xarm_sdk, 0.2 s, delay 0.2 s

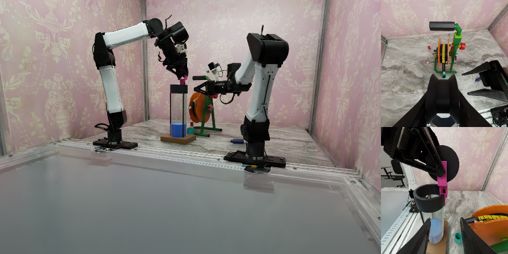R 225 -13 252, 0 100 -8, 100 0 2, 52. L 215 68 328, 72 -14 -68, -17 -99 2, 43. Camera -796 -343 273, 92 33 -19, 34 -94 0
right.set_servo_cartesian([224.6, -13.4, 252.3, 167.6, -85.1, 102.2])
right.set_gripper_position(468)
left.set_servo_cartesian([215.1, 67.6, 327.8, 178.4, -47.4, -8.5])
left.set_gripper_position(388)

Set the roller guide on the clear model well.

right.set_servo_cartesian([224.7, -13.3, 252.5, 168.4, -85.0, 101.4])
right.set_gripper_position(470)
left.set_servo_cartesian([214.6, 64.8, 318.5, 181.5, -43.8, -11.1])
left.set_gripper_position(0)
